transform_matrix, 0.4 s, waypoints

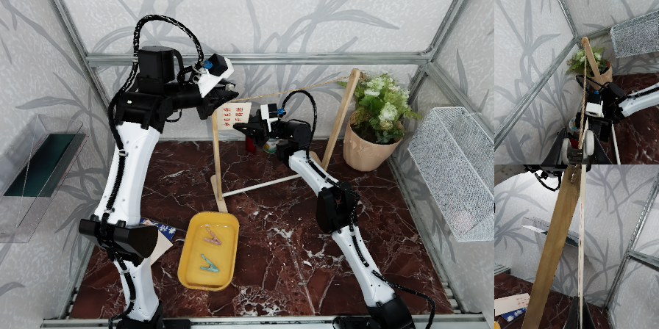R 496 75 320, -16 94 29, 95 7 29, 1. L 439 83 484, 48 -84 -25, -84 -36 -41, 20. Camera -123 50 886, 64 0 -77, -1 -100 0
right matrix: -0.258 0.953 -0.158 0.496 -0.324 0.069 0.944 0.075 0.910 0.295 0.291 0.320; gripper: 0.001
left matrix: -0.254 -0.841 0.478 0.439 -0.407 -0.356 -0.841 0.083 0.877 -0.408 -0.252 0.484; gripper: 0.020

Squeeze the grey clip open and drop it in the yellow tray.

right matrix: -0.267 0.956 -0.126 0.495 -0.305 0.040 0.951 0.070 0.914 0.292 0.281 0.307; gripper: 0.000
left matrix: -0.282 -0.844 0.457 0.433 -0.365 -0.346 -0.864 0.084 0.887 -0.410 -0.211 0.498; gripper: 0.018
